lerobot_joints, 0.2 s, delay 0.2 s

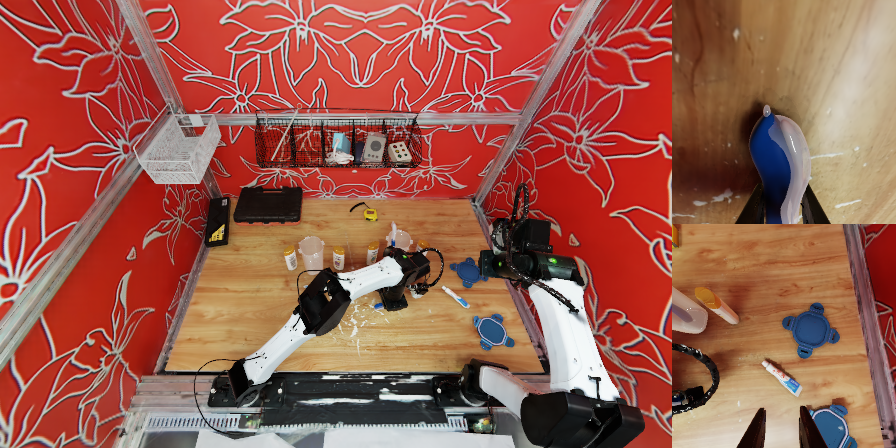R joints -11 63 66 -60 -3 -5, 271 -350 232, 56 -6 -83, -10 -99 0, 24. L joints -60 144 126 -73 0 19, 248 -109 13, 0 2 -100, -98 -21 0, 23. Camera -128 62 873, 65 0 -76, 0 -100 0
{"right_j1.pos": -11.0, "right_j2.pos": 62.9, "right_j3.pos": 66.4, "right_j4.pos": -60.1, "right_j5.pos": -2.9, "right_j6.pos": -5.0, "right_grip.pos": 25, "left_j1.pos": -60.3, "left_j2.pos": 144.4, "left_j3.pos": 126.4, "left_j4.pos": -73.1, "left_j5.pos": 0.2, "left_j6.pos": 19.4, "left_grip.pos": 25}

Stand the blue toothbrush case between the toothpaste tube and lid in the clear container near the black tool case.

{"right_j1.pos": -10.5, "right_j2.pos": 63.1, "right_j3.pos": 66.7, "right_j4.pos": -60.1, "right_j5.pos": -3.3, "right_j6.pos": -4.3, "right_grip.pos": 26, "left_j1.pos": -60.1, "left_j2.pos": 143.9, "left_j3.pos": 126.0, "left_j4.pos": -73.4, "left_j5.pos": 0.5, "left_j6.pos": 18.8, "left_grip.pos": 16}
